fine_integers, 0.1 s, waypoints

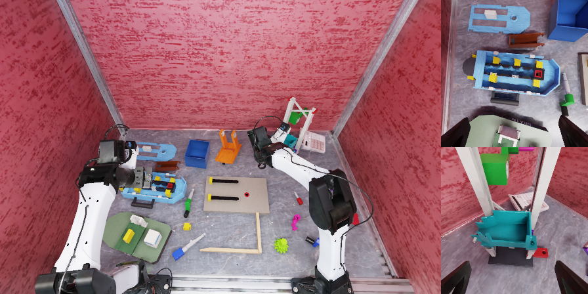R 500 -210 178, 67 -57 -48, -64 -77 1, 93. L 298 334 228, 53 0 -85, 0 -100 0, 97. Camera -122 37 898, 65 1 -76, 2 -100 1
49957,-21034,17771,22873,-8296,13554,9325,29771,33419,22825,-30178,-68,-8675,9700

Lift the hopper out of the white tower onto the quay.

50611,-21379,17738,22113,-8573,13721,9236,29797,33436,22823,-30153,-103,-8627,9700
